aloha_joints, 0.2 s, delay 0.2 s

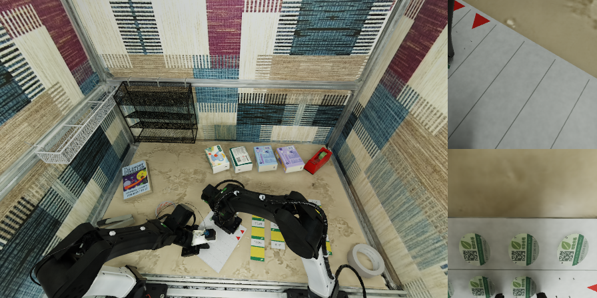R joints 54 118 86 -58 -1 87, 227 6 22, -2 1 -100, -56 -83 1, 23. L joints -35 78 24 -9 32 47, 158 83 16, 0 -66 -75, -100 0 0, 0. Camera -102 -1 834, 69 3 -72, 3 -100 -1
[-0.615, 1.363, 0.425, -0.154, 0.558, 0.825, 0.00, 0.941, 2.060, 1.503, -1.011, -0.010, 1.520, 0.24]

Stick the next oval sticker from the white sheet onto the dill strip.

[-0.612, 1.367, 0.419, -0.173, 0.538, 0.817, 0.00, 0.949, 2.070, 1.470, -0.974, 0.017, 1.525, 0.24]
